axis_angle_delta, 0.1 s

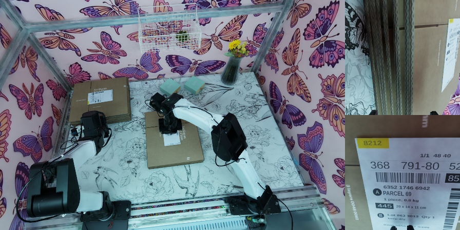R 323 33 67, -1 9 -100, 8 -99 -9, 11. L 384 363 99, 75 22 -62, 62 6 78, 47. Camera -82 12 876, 53 0 -85, -4 -100 -3

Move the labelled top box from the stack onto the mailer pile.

right position: 0.2 -1.2 2.5; rotation: -0.69 0.71 -0.12 0.2; gripper: 0.0
left position: -1.3 -2.6 -0.3; rotation: -0.22 -0.32 -0.92 13.3; gripper: 4.8
